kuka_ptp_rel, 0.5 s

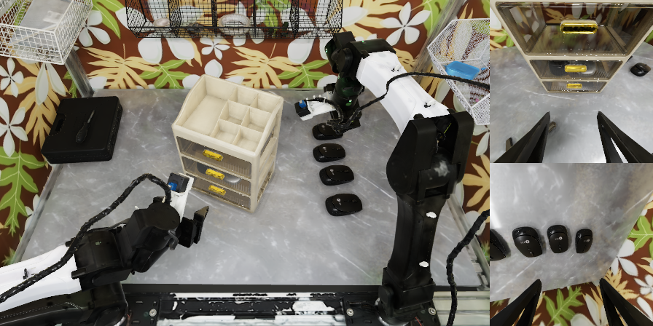R joints 12 118 115 -73 8 -85, 445 -231 163, 26 -10 -96, 96 11 25, 78. L joints -62 37 20 -17 -33 -20, 194 134 141, 80 -36 -48, -41 -91 -1, 67. Camera -149 17 761, 60 0 -80, 0 -100 0

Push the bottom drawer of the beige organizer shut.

R: PTP_REL {A1 -0.03, A2 0.15, A3 0.22, A4 -0.07, A5 -0.01, A6 -0.04}
R: GRIP(78.9)
L: PTP_REL {A1 -0.27, A2 0.14, A3 -0.10, A4 -0.19, A5 -0.63, A6 -0.33}
L: GRIP(68.3)
